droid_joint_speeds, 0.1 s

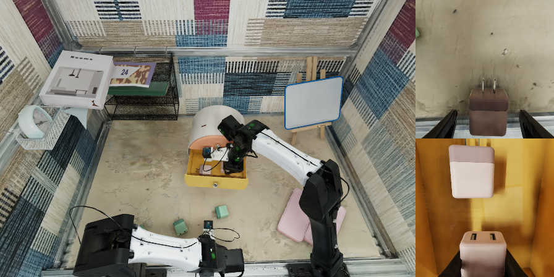R joints 37 117 110 -69 -6 -45, 350 -17 137, 11 23 -97, 99 -12 8, 41. L joints -87 87 46 -46 -17 -84, 59 66 26, 27 -3 -96, -7 -100 1, 72. Camera -117 74 885, 63 -2 -77, -3 -100 0

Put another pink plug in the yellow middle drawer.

[0.00, 0.03, 0.03, -0.03, -0.01, -0.05, 0.67, 0.02, 0.05, -0.01, 0.02, 0.00, 0.02, 0.18]
